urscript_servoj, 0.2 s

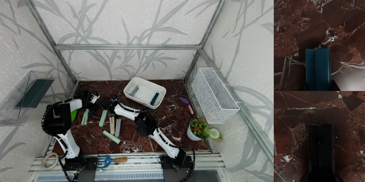R joints 54 147 126 -49 21 45, 380 119 22, 47 4 -88, 10 -100 1, 30. L joints 5 111 64 -18 15 29, 424 298 23, 42 -22 -88, -46 -89 0, 29. Camera -108 -38 891, 63 -2 -78, -2 -100 1
servoj([0.9508, 2.5738, 2.2049, -0.8560, 0.3736, 0.7843]) # right
rq_move(175) # right
servoj([0.0885, 1.9321, 1.1106, -0.3152, 0.2558, 0.5089]) # left
rq_move(177) # left

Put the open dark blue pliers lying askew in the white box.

servoj([0.9495, 2.5668, 2.2136, -0.8804, 0.3760, 0.7819]) # right
rq_move(255) # right
servoj([0.0907, 1.9186, 1.1236, -0.3457, 0.2592, 0.5099]) # left
rq_move(255) # left
